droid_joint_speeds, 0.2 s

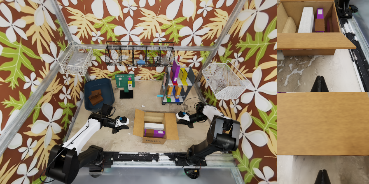R joints -18 90 52 -66 -43 -109, 226 -256 85, 2 70 -71, 100 -5 -3, 0. L joints -14 63 38 -45 57 68, 161 117 141, -5 -85 -53, -100 6 0, 0. Camera -130 44 880, 63 0 -77, 1 -100 1

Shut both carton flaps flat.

[0.30, -0.16, -0.14, 0.31, -0.05, 0.47, 1.00, -0.22, -0.02, -0.03, 0.31, -0.08, -0.34, 1.00]
